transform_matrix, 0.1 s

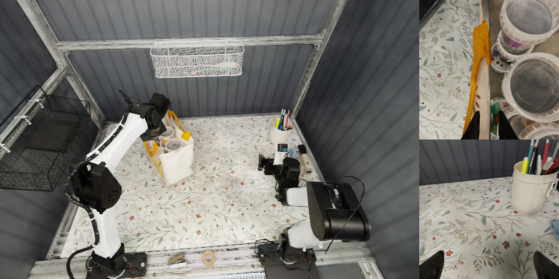R 368 -328 104, 94 0 -33, -3 -100 -9, 92. L 452 200 213, 46 31 -83, 55 -84 -1, 21. Camera -115 -22 825, 64 -4 -76, -7 -100 -1
right matrix: 0.329 -0.029 0.944 0.368 -0.098 -0.995 0.004 -0.328 0.939 -0.094 -0.330 0.104; gripper: 0.092
left matrix: 0.696 0.548 0.465 0.452 0.452 -0.837 0.309 0.200 0.558 -0.005 -0.830 0.213; gripper: 0.021

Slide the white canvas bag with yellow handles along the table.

right matrix: 0.328 -0.029 0.944 0.368 -0.098 -0.995 0.004 -0.328 0.939 -0.094 -0.330 0.104
left matrix: 0.712 0.534 0.456 0.456 0.450 -0.845 0.287 0.202 0.539 0.001 -0.842 0.204
